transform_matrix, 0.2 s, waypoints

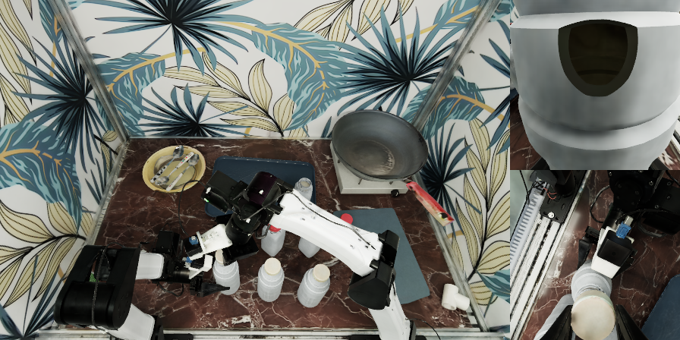R 169 117 221, -14 36 -92, 91 42 3, 39. L 164 124 77, -4 -99 -13, -100 4 -1, 58. Camera -97 51 884, 61 -1 -79, 0 -100 1
right matrix: -0.402 0.905 -0.138 0.169 0.831 0.424 0.361 0.117 0.386 0.030 -0.922 0.221; gripper: 0.039
left matrix: -0.017 -0.999 -0.040 0.164 -0.125 0.042 -0.991 0.124 0.992 -0.012 -0.126 0.077; gripper: 0.058

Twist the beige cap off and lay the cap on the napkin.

right matrix: -0.417 0.888 -0.193 0.165 0.819 0.459 0.345 0.118 0.395 -0.014 -0.918 0.227; gripper: 0.000
left matrix: -0.007 -1.000 -0.030 0.164 -0.127 0.030 -0.991 0.124 0.992 -0.003 -0.127 0.077; gripper: 0.019
